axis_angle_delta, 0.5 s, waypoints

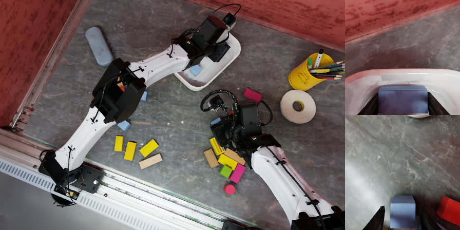R 315 -92 28, 28 36 -89, 78 -62 0, 45. L 604 -1 34, 68 -32 -66, -43 -90 0, 59. Camera 125 13 786, 21 7 -97, 35 -94 1

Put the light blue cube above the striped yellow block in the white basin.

right position: 0.0 0.0 -0.1; rotation: -0.17 0.47 -0.87 0.8; gripper: 1.8
left position: -0.4 0.1 -0.8; rotation: 0.19 0.92 -0.34 1.5; gripper: 7.2
